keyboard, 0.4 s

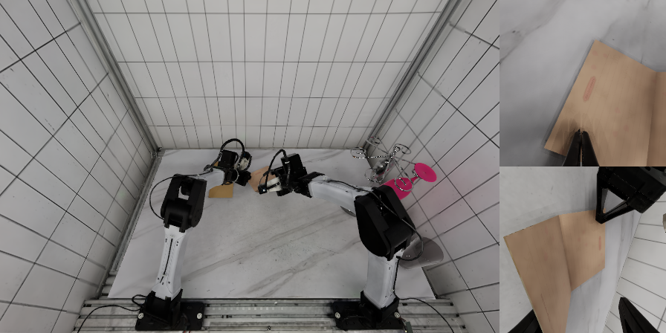R 107 710 522, -36 73 58, -29 -68 67, 64. L -6 784 593, 58 70 42, 75 -27 -60, 0. Camera 800, 0 76 65, 100 0 0

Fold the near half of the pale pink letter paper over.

R> a5 f11 w29 k3 q7 j6 L> d1 r1
